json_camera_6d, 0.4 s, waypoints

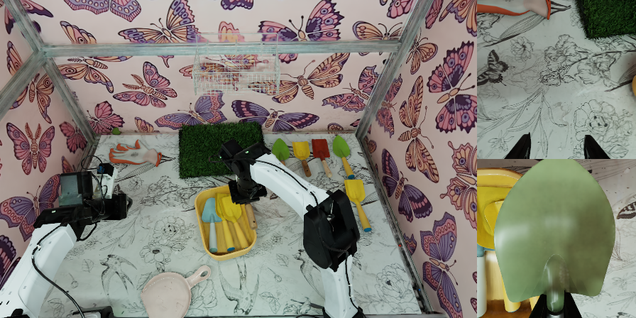R 26 128 883, 1 51 86, 98 -19 11, 14. L -341 127 829, 16 -1 99, 99 -1 -16, 46. Camera 888, 0 -63 -78
{"right": {"position": [0.026, 0.128, 0.883], "rotation": [-0.219, -0.839, 0.498, 0.976, -0.192, 0.105], "gripper": 0.014}, "left": {"position": [-0.341, 0.127, 0.829], "rotation": [-0.012, -1.000, -0.007, 0.987, -0.011, -0.158], "gripper": 0.046}}

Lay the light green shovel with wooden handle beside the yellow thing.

{"right": {"position": [0.188, 0.110, 0.889], "rotation": [-0.136, -0.803, 0.580, 0.990, -0.137, 0.043], "gripper": 0.000}, "left": {"position": [-0.341, 0.127, 0.829], "rotation": [-0.012, -1.000, -0.008, 0.987, -0.010, -0.158], "gripper": 0.045}}
